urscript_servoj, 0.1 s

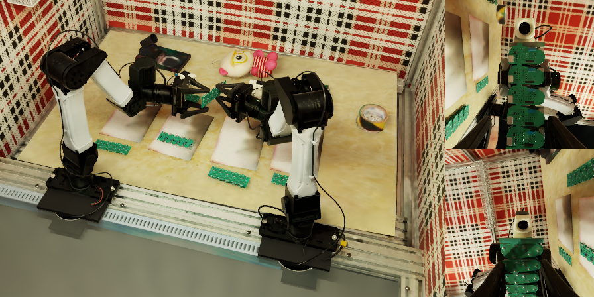R joints 28 101 31 69 -42 96, 309 -12 167, 34 94 -2, -12 2 -99, 36. L joints -25 95 29 60 57 -90, 268 25 167, 13 -99 -7, 11 -5 99, 59. Camera -705 -290 1068, 66 18 -73, 26 -97 0
servoj([0.4850, 1.7647, 0.5369, 1.2104, -0.7291, 1.6677]) # right
rq_move(151) # right
servoj([-0.4294, 1.6616, 0.5001, 1.0450, 0.9894, -1.5662]) # left
rq_move(84) # left

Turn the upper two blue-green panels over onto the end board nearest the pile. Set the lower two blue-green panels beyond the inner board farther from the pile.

rq_move(180) # right
servoj([-0.4443, 1.6458, 0.5014, 1.0510, 0.9489, -1.5761]) # left
rq_move(83) # left
